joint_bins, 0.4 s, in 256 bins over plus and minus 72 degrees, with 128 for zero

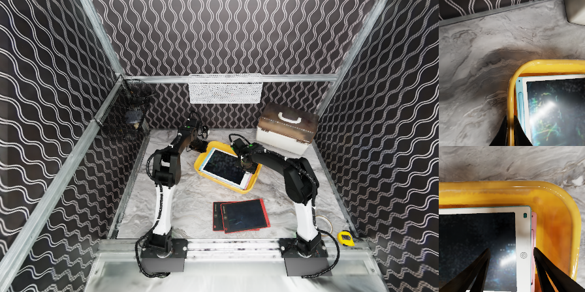R joints 35 120 93 -52 15 61, 390 -87 63, 30 -11 -95, -45 -89 -4, 70. L joints -12 135 117 -53 17 12, 511 153 66, 23 -33 -91, -47 -86 19, 9. Camera -133 59 897, 63 0 -77, 0 -100 -1

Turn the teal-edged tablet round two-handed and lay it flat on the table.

128 128 128 128 129 128 191 128 128 128 128 128 128 0
